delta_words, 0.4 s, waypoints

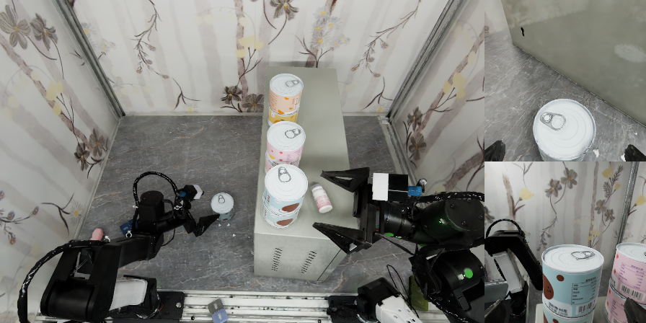R 136 463 229, -96 -9 28, 28 -3 96, 94. L -129 824 395, 79 34 51, 55 -4 -83, 93. Camera 926, -2 83 56, 100 2 0

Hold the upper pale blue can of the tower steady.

R left 1 down 5 away 3 tipnear 2 cw 1 tipright 1 L left 4 down 5 near 3 tipaway 2 tipright 1 open 1
